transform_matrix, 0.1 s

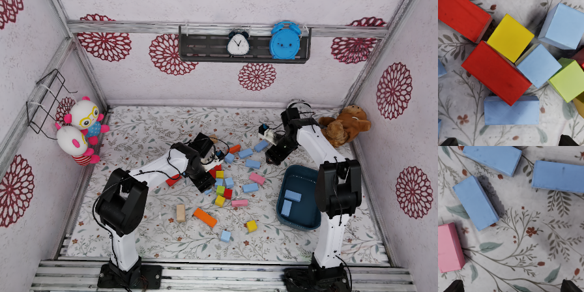R 433 -196 91, 17 23 -96, 74 -67 -3, 74. L 330 83 71, 16 -19 -97, -78 -62 -1, 75. Camera -146 18 981, 57 1 -82, 2 -100 1
right matrix: 0.645 0.745 0.171 0.433 0.708 -0.667 0.233 -0.196 0.288 -0.030 -0.957 0.091; gripper: 0.074
left matrix: 0.601 -0.784 0.159 0.330 -0.760 -0.621 -0.192 0.083 0.249 -0.005 -0.968 0.071; gripper: 0.075

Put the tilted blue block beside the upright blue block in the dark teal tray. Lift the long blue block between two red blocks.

right matrix: 0.670 0.704 0.236 0.480 0.661 -0.710 0.244 -0.180 0.340 -0.008 -0.941 0.087; gripper: 0.075
left matrix: 0.601 -0.784 0.159 0.330 -0.760 -0.621 -0.192 0.083 0.249 -0.005 -0.969 0.071; gripper: 0.076
